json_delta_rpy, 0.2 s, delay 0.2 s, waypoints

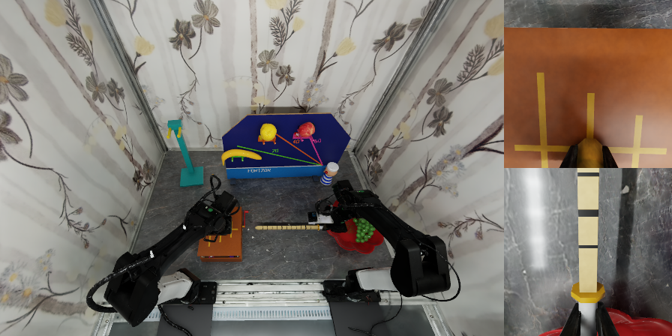R 222 -235 93, 0 25 -97, 100 1 0, 13. L 214 197 109, 26 0 -97, 0 -100 1, 22. Camera -119 86 912, 63 -2 -78, -1 -100 1

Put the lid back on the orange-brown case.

{"right": {"position": {"x": 0.4, "y": -0.3, "z": -0.3}, "rotation": {"roll": -0.3, "pitch": 0.1, "yaw": -0.1}, "grip": 0.00}, "left": {"position": {"x": -0.5, "y": 0.1, "z": -3.2}, "rotation": {"roll": 0.0, "pitch": -0.1, "yaw": 0.2}, "grip": 0.00}}
